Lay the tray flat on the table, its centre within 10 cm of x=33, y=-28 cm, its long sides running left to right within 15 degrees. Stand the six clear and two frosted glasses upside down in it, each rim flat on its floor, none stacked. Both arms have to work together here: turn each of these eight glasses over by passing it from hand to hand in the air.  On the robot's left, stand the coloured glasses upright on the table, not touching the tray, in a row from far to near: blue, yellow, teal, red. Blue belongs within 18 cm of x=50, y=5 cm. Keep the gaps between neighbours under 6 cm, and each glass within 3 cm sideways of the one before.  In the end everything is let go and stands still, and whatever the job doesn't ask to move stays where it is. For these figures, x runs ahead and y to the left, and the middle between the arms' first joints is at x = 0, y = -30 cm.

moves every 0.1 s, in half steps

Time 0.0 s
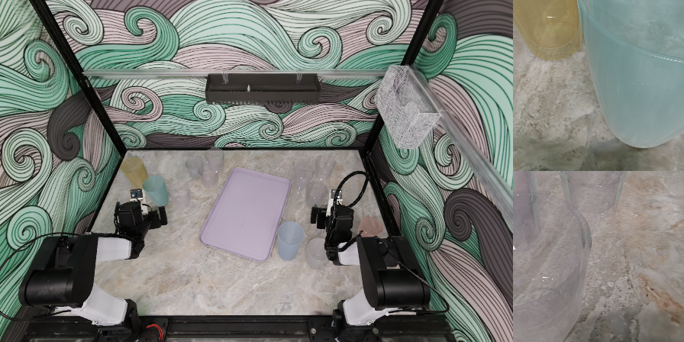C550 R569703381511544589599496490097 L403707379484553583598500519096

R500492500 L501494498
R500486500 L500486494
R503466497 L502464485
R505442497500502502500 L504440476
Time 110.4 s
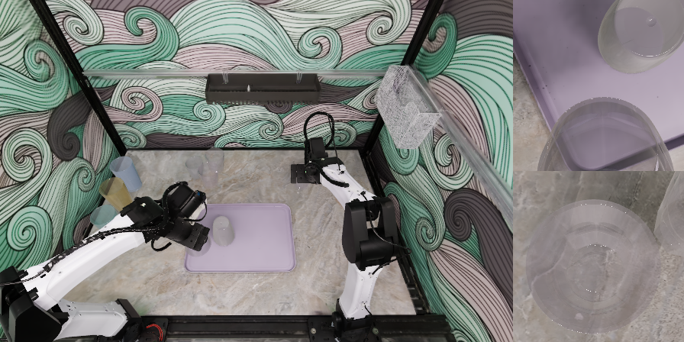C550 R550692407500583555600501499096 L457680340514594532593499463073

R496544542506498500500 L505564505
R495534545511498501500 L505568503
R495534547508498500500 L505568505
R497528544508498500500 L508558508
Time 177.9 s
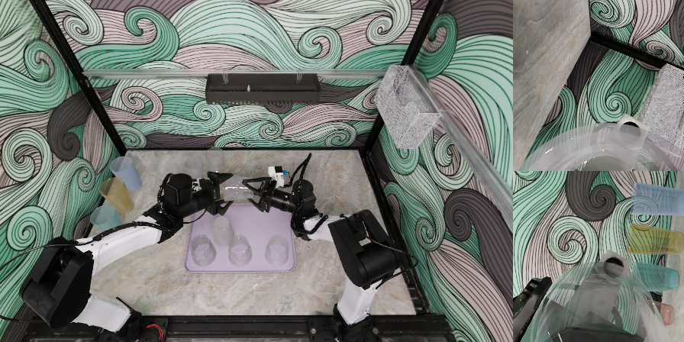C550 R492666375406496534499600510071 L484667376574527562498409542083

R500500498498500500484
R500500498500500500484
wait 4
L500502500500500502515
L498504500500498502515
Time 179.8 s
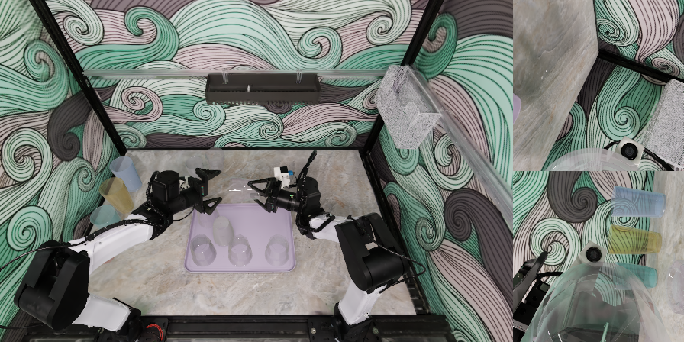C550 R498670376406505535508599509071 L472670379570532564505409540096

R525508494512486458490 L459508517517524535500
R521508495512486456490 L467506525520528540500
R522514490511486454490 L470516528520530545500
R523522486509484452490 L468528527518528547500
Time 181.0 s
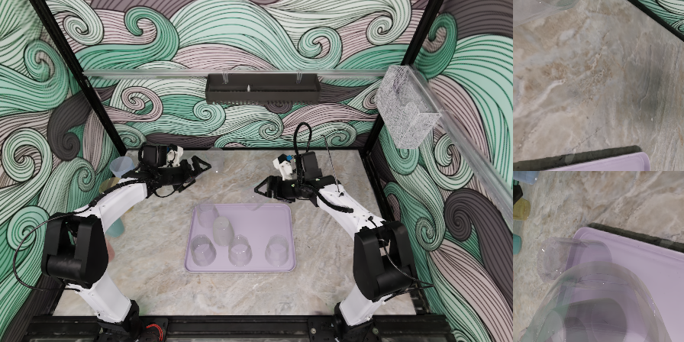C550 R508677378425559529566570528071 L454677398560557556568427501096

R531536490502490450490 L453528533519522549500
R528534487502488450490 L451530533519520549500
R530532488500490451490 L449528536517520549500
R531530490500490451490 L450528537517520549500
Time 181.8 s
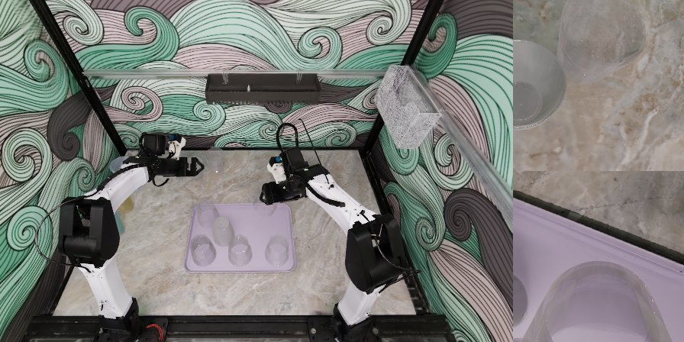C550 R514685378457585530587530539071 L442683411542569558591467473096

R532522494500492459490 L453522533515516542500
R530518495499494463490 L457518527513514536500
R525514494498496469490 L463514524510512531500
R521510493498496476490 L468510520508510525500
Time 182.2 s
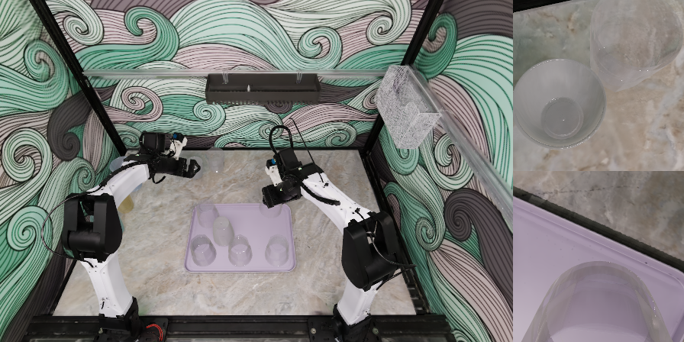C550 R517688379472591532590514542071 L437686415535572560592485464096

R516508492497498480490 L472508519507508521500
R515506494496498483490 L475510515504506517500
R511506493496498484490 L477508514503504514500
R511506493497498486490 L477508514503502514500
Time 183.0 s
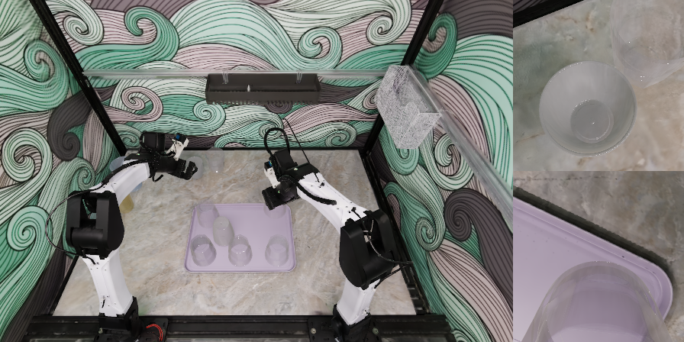C550 R519689379482593533590502544071 L434688417529573561591499458096

R504500491493500498490 L488496511
R504500491493500498490 L490496511
R504500491493500498490 L490496511
R502502493 L490498509
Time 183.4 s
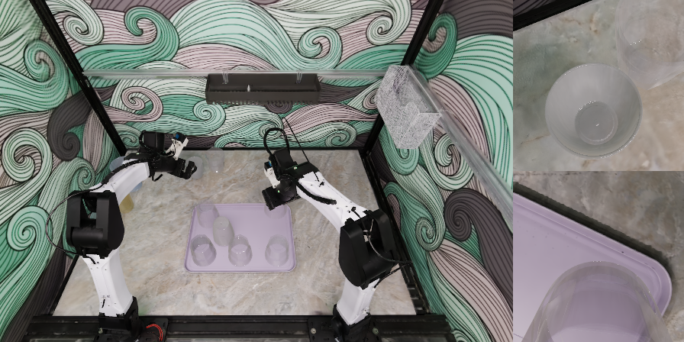C550 R520689378483593531590502544071 L433688418529573562591499459096

R503502495 L493498506
R501502498 L497498503
hold
hold
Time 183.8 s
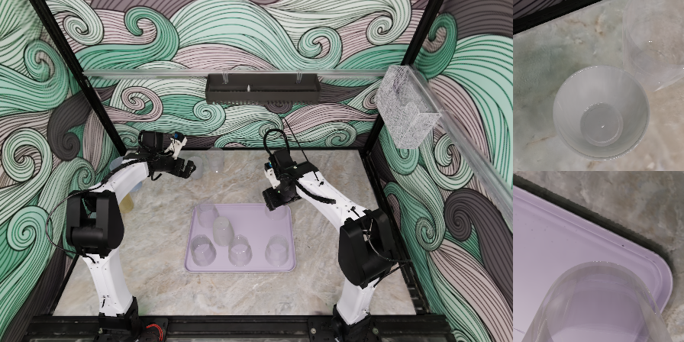C550 R520689378483594530590502544071 L432688419528573562591499459096

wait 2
R500512500 L505528511
R500526500 L508556523
R502532500 L509566527
R501550498 L514568531
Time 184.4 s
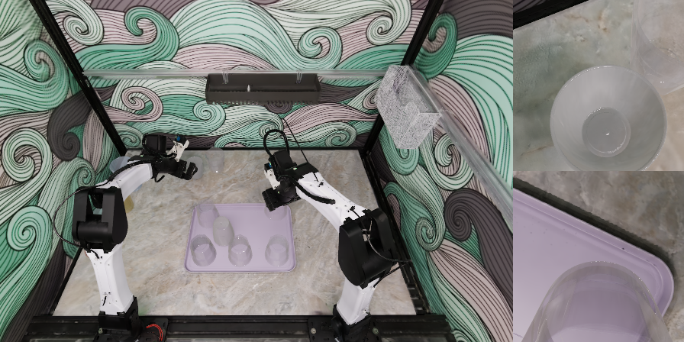C550 R520691378483594530590502544071 L432695422528573562591499459096

R501558496 L521554534
R501560498 L522538538
R500552500 L521526536
R499542502 L524514531
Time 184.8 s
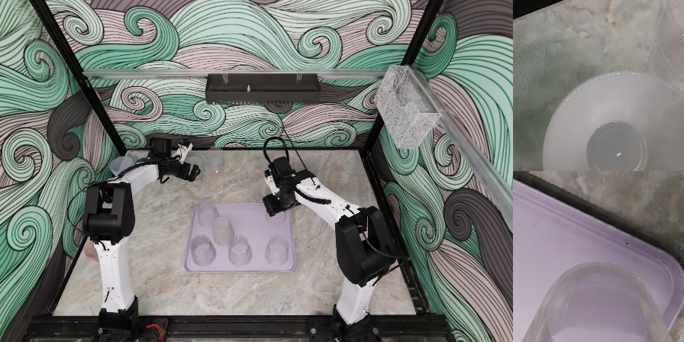C550 R520698377484594529590502544071 L433703428528573562591500460096

R499532502 L525508525
R498530500 L524504521
R500528498 L520506515
R501530498 L520508514
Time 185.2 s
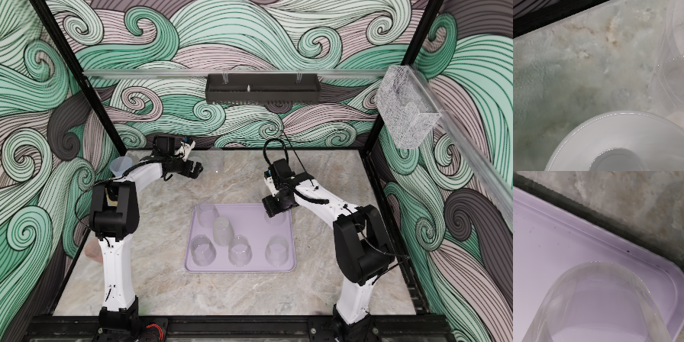C550 R520700378483594531590502544071 L435703432528572564591501459096

R501530496 L519512512
R502530493 L519514510
R502528493 L518514506
R502524493 L514512499
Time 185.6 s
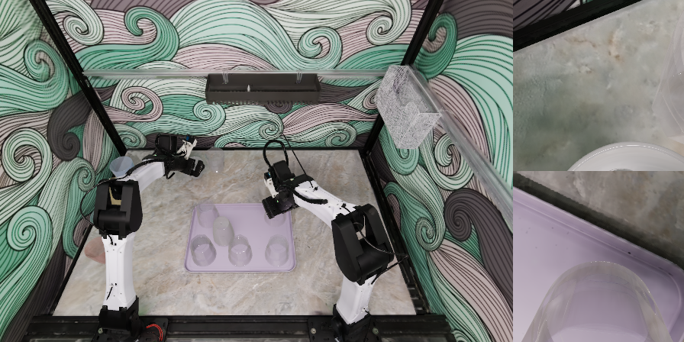C550 R520702378483594531590502544071 L436704435528571565591501459096

R502520493 L513512493494500500500
R502518493 L512510489494500500500
R502518493 L512510489494500500500
R502514493 L514510488494500500500
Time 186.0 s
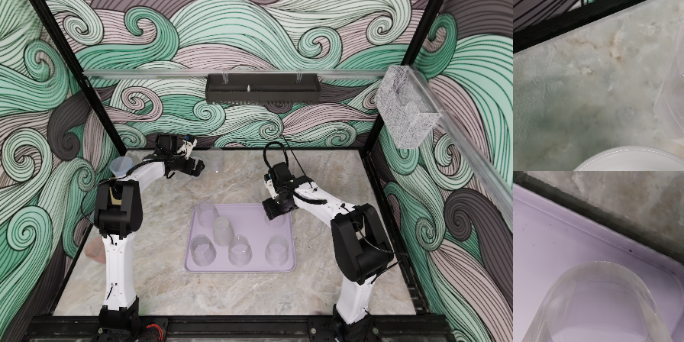C550 R520704378483594530590502544071 L436704435528571565591501460096

R501508498 L514510488494500500500
R501504498 L512510489494500500500
R501504496 L506508492
R501504496 L501506496
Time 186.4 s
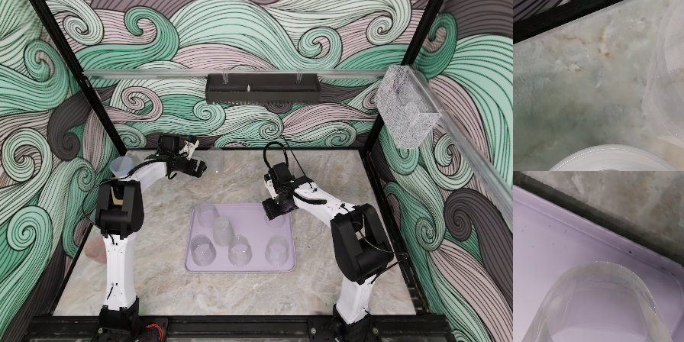C550 R520704378483594531590502544071 L438705434528572563591500459096

R501504496 L498504499
R501504496
R501504496
R503504495
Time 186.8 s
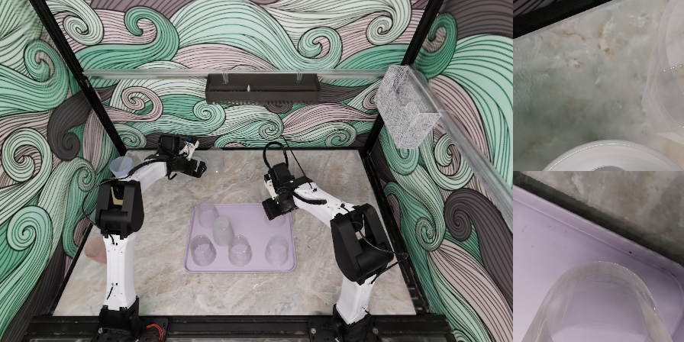C550 R520704378483594531590502544071 L437705434528573562591500460096

R503504495500500500526 L498500500500500500460
R503504495500500500526 L498500500500500500460
R503502495498500500520 L498498500502500500479
R499492502 L500498502502500500485
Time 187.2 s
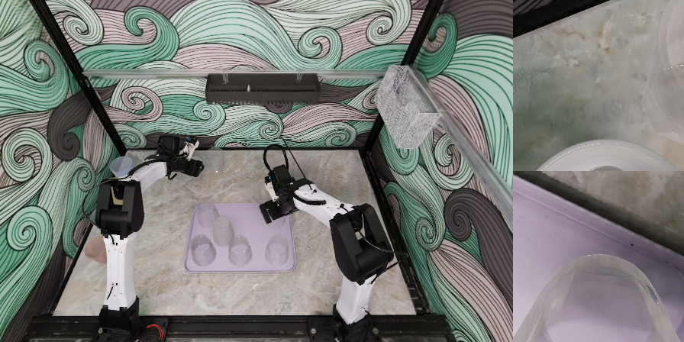C550 R520706377484594530590502544096 L437705434528573562591500460071

R497490505 L500498502500500500485
R497490505 L500498502500500500485
R497482505 L500490500
R499476504 L500482500
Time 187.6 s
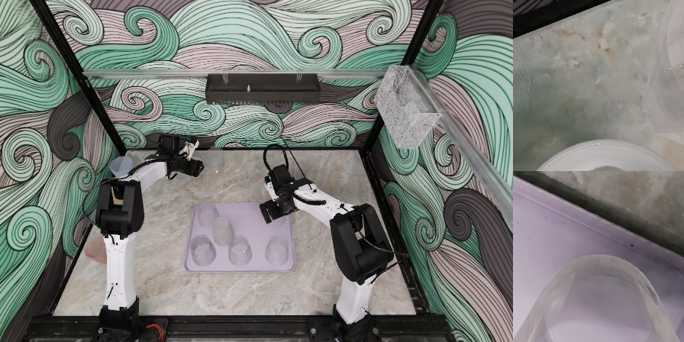C550 R520705377484594530590502544096 L437705434528573562591500460071

R499460502 L505464495499498496490
R498446500501500504500 L508446490496498493490
R497430497501502510500 L519432477490492486490
R496418493500504516500 L529416466486490479490
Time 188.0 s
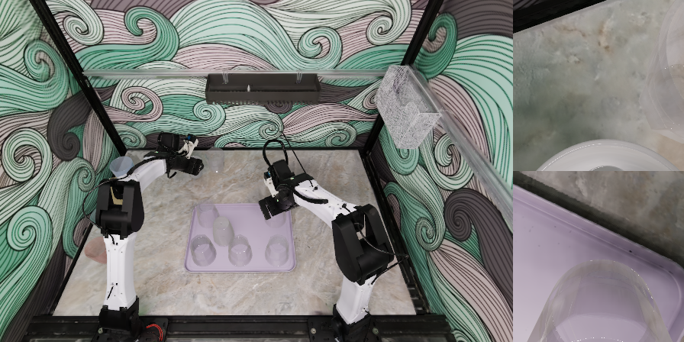C550 R519700378482594530590503544096 L438704433528576559593495463071

R491416488499508529500 L543408450480486470490
R489420488499512537500 L553398439477484465490
R486430487497514544500 L558390434475482459490
R482436486495514547500 L557394432475482457490
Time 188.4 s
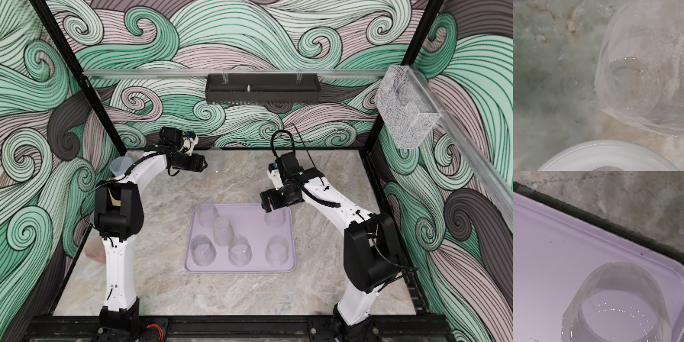C550 R518690377469590532590517539096 L444696426533579552594478473071

R480440485496512550500 L556402428472480455490
R478444485497512552500 L556410426470480456490
R476448486497512552500 L558414426470480456490
R474448488497512554500 L559414425470480456490
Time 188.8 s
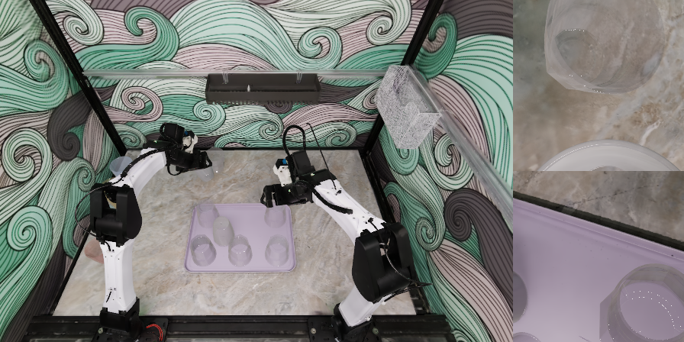C550 R517683375453582533587537532096 L451689418542580544590458490071

R473448490497512554500 L559414425470480456490
R473446492500512556500 L557418424470480456490
R472444495502512555500 L557426422468480454490
R472444495502512555500 L556436418466480455490
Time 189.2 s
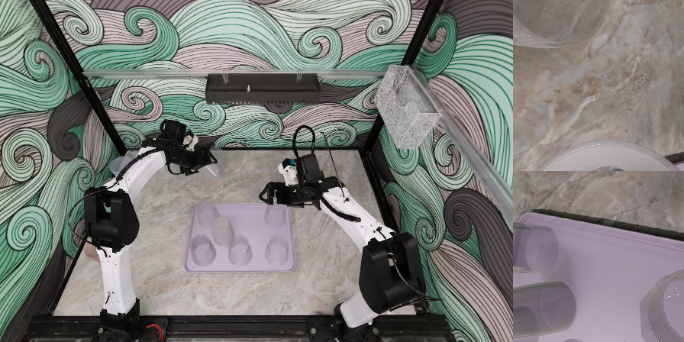C550 R514679374438570535579557524096 L459681410551576539581442507071

R472446497502512555500 L556444418464482455490
R475446498504512557500 L556448418466482455490
R477448498504512557500 L556448420466482455490
R477446500506512556500 L557446422468480454490
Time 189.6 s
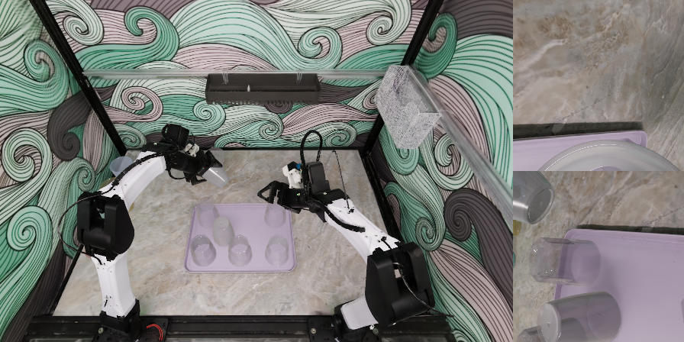C550 R512676372427556539565574516096 L466678399560573531568432528071

R478442502508512556500 L559442430472480453490
R478440503508512556500 L557442432472480453490
R480442503508512556500 L558444434474480453490
R480442503510512555500 L556446436473482451490
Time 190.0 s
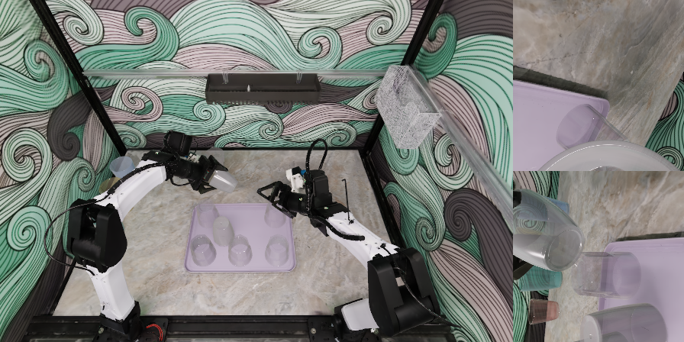C550 R510675372420539545548588509096 L473676390569567528551428547071

R482442501512512557500 L556448436473482451490
R484440500512512557500 L557446438473482451490
R479436497514512556500 L554448443476482454490
R479438497514512556500 L551448448479484456490
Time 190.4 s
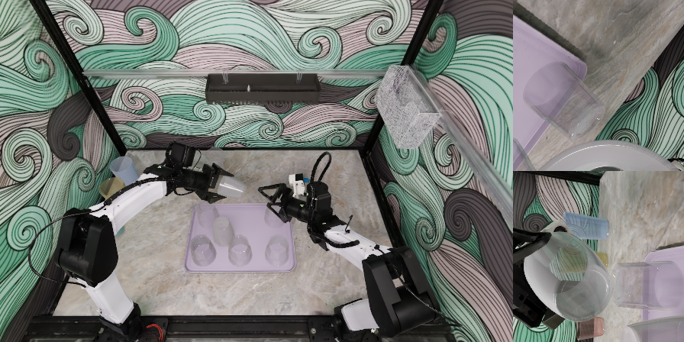C550 R508673371416520551526596505096 L480674381577558527531429563071

R474446504515514550500 L539450459484488463490
R473456509512514547500 L530452470490492469490
R460456514512512538500 L519456479497496478490
R459456517514512530500 L512460483500500484490
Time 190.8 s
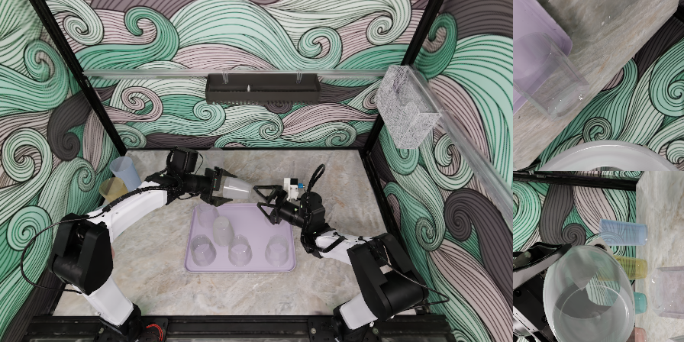C550 R501672371416506553509600504096 L484672379580552529519431570071

R465458515512510522500 L508464483503504487490
R471456518513510517500 L506468482504504491490
R477454522514510513500 L505470480504506491490
R477458522515508511500 L505470480506506492490
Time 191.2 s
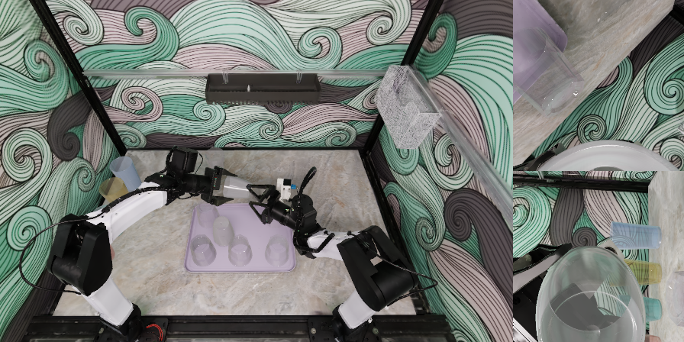C550 R496671372417502555505600503096 L484672379581551529517431571071

R480464518513506509500 L504474483506506492490
R481470515512506507500 L503484489505504495490
R486470512512504507500 L503496495
R486468512512504507500 L502504500
